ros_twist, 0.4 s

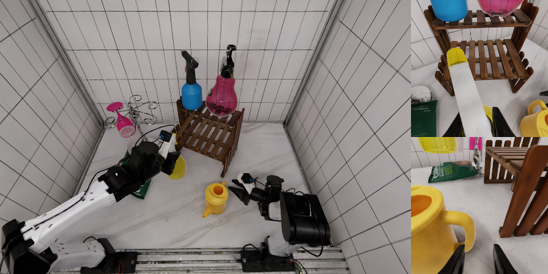R 280 -189 79, 52 82 -24, 85 -53 2, 34. L 317 56 277, 78 -43 -45, -48 -88 -1, 29. Camera -126 -59 887, 65 -1 -76, -1 -100 0

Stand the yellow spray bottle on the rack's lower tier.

right_twist: {linear: {x: -0.002, y: 0.000, z: 0.000}, angular: {x: 0.00, y: 0.00, z: -0.01}}
right_gripper: {position: 0.034}
left_twist: {linear: {x: 0.217, y: -0.016, z: 0.094}, angular: {x: 0.04, y: 0.00, z: 0.61}}
left_gripper: {position: 0.011}
